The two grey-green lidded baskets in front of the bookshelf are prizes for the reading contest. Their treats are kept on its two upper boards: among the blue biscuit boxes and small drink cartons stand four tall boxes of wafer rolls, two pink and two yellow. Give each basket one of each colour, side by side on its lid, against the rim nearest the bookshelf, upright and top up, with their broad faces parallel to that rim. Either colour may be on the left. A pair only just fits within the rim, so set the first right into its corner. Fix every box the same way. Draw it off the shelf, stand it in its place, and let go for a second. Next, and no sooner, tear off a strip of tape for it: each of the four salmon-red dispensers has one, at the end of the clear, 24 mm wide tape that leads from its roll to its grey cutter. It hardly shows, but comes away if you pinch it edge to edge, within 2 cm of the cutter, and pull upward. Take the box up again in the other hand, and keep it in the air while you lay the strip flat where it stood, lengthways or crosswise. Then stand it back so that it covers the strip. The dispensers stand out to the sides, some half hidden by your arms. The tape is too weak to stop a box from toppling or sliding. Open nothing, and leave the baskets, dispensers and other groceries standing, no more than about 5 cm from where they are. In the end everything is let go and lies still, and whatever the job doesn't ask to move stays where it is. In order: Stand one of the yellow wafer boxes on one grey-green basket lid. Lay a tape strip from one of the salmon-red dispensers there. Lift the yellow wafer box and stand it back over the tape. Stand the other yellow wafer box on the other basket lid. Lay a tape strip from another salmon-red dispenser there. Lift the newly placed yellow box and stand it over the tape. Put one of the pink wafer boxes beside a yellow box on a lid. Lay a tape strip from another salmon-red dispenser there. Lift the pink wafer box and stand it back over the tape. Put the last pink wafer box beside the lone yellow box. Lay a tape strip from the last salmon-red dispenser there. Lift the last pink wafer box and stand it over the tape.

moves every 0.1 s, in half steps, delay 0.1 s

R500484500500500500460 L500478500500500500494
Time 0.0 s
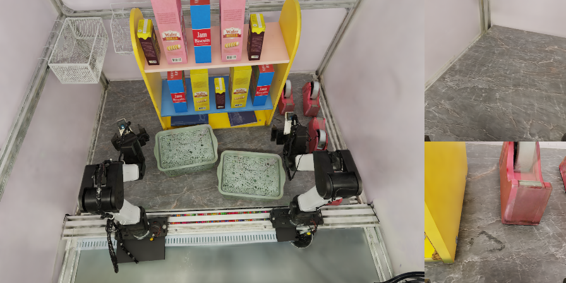C562 R578732393501544590600496501093 L406721382456529585589504545093

R500466500500500500460 L500456500500500500494
R500438500500500500467 L500416500
R499414506504500499487 L499384506
R501408504503498500493 L530392500502502499500
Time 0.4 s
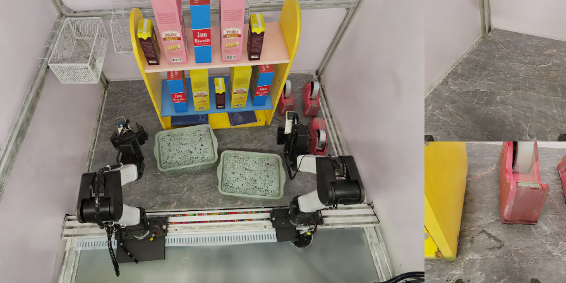C562 R578725392501543590600496501041 L406711382456526586589504545087

R501422494497496502500 L560424491494506499500
R503452480488494504500 L583468484489508498500
R502472472485490506500 L583486482489506498500
R504484468483488507500 L574482483492502499500
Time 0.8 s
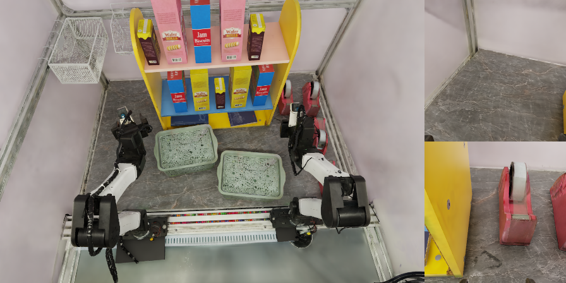C562 R578714391499544590600498503040 L419701382462527589592504538087

R500490476485488506500 L545478487
R496486474487486509500 L546468492503496498500
R496484468488482511500 L553468491506496498500
R499480461488482511500 L575466490506500498500
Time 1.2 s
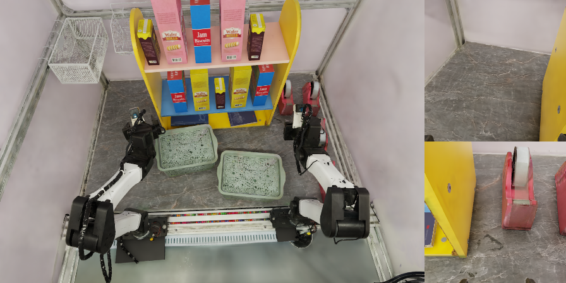C562 R579715386493551586600503507040 L430700380465529589594505535087

R494480472491484509500 L552468494506498498500
R489482471493480510500 L548470495506496498500
R491488467489480513500 L554476496504496499500
R497486458488480514500 L574476496504498499500
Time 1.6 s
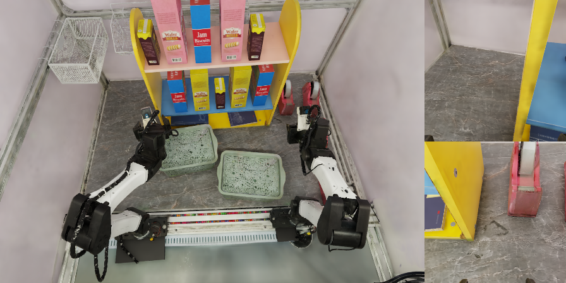C562 R581715381485556582599509512040 L442697379469527591595504531087

R490480470493482510500 L554480500
R486480468493480510500 L549478499503496498500
R487486462491478511500 L555480497503496498500
R493486456491478514500 L574476496504500499500
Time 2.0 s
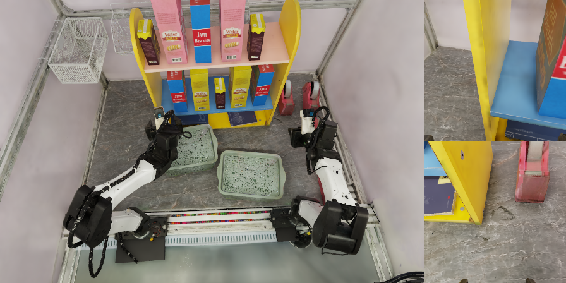C562 R581715376478560577597515516040 L453695379472526592596503528087

R490484465494482512500 L558482498
R484484465494480512500 L552482497503498500500
R485484462492478513500 L556480496503496500500
R490484455492478516500 L576478496504500499500
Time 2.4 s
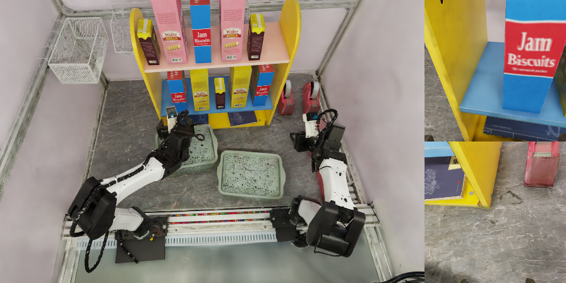C562 R582715370469563571595523521040 L467693378477525594597503523087

R489482464494480512500 L558482498
R481488460493478515500 L552486497503498500500
R480490455492478516500 L556484496503498500500
R485492449489478518500 L578480495504502499500
